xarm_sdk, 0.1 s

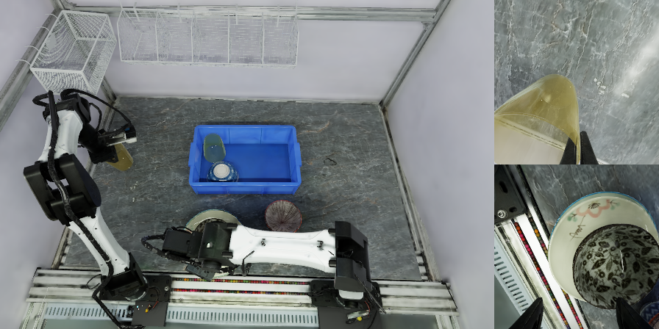R 71 92 152, 19 20 -96, 93 -36 11, 67. L 372 427 127, 6 -14 -99, -86 -50 2, 4. Camera -104 -15 930, 50 1 -86, 3 -100 1
right.set_servo_cartesian([71.1, 92.2, 151.9, 173.4, -14.8, 70.5])
right.set_gripper_position(603)
left.set_servo_cartesian([372.4, 426.6, 126.7, 178.9, -8.4, -59.6])
left.set_gripper_position(33)

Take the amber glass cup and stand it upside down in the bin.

right.set_servo_cartesian([87.0, 84.1, 160.7, 182.0, -19.4, 63.4])
right.set_gripper_position(798)
left.set_servo_cartesian([364.0, 390.6, 176.4, 179.0, -16.9, -60.6])
left.set_gripper_position(0)
